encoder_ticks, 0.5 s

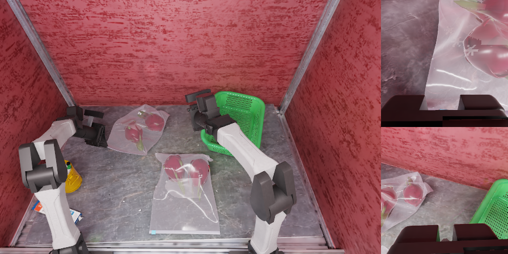R joints 25 105 94 -24 2 1, 469 -90 199, 75 32 -57, 39 -92 0, 0. L joints 12 126 98 -41 29 26, 469 337 31, 41 -41 -82, -39 -89 25, 11. Camera -119 -61 886, 64 -1 -77, 0 -100 1
2337,3245,3118,1778,2069,2059,0,2185,3483,3165,1578,2374,2340,11

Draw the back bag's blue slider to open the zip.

2395,3364,3204,1823,2059,2054,0,2194,3481,3161,1548,2398,2417,0
